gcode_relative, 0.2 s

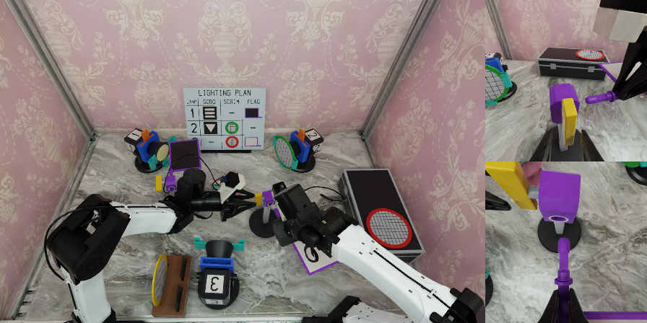R 238 -167 154, 48 13 -86, 36 -93 6, 10. L 315 -76 160, 14 -97 -19, -99 -15 2, 28. Camera -127 -39 879, 63 -1 -77, -1 -100 1

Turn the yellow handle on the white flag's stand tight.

T1 G91 G1 X0.2 Y1.4 Z1.6 A0.3 B-0.1 C0.1 S0.0
T2 G91 G1 X0.6 Y-5.1 Z-0.8 A0.0 B0.0 C0.0 S28.2
